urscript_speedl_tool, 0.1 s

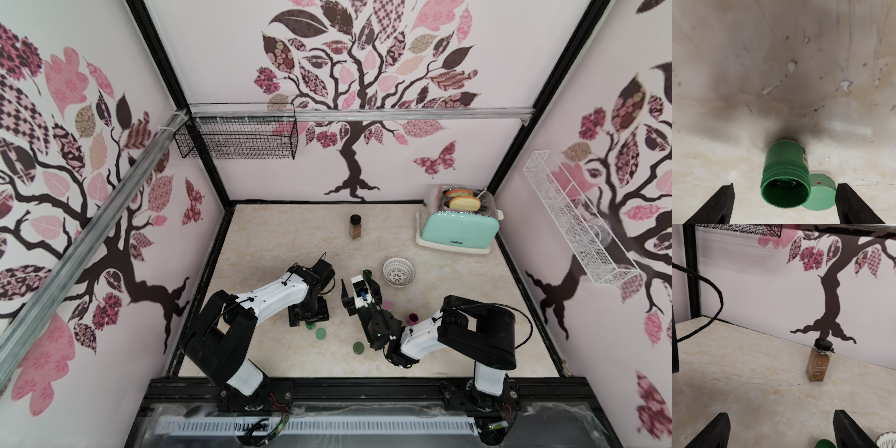R 44 721 397, -31 -3 95, 94 -16 30, 66. L -95 842 320, -2 100 -3, 98 2 19, 65. Camera 885, -1 76 65, 100 2 0

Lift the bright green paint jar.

speedl(in_tool([0.000, 0.000, 0.000, 0.00, 0.00, 0.00]), a=5) # right
rq_move(74) # right
speedl(in_tool([0.001, 0.000, 0.004, 0.00, 0.00, 0.00]), a=5) # left
rq_move(71) # left
